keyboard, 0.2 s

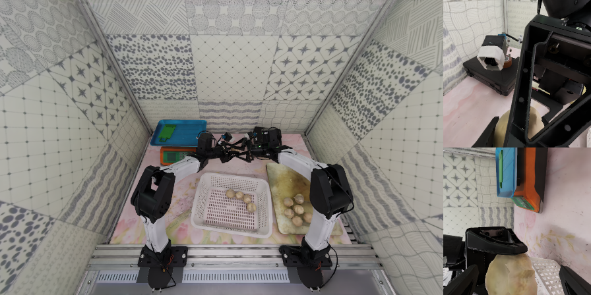R 76 614 478, -93 33 18, 34 94 3, 88. L 73 613 484, 89 27 36, 38 -2 -92, 44. Camera 799, 0 77 63, 100 0 0

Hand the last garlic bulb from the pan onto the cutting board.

R> x10 L> x6
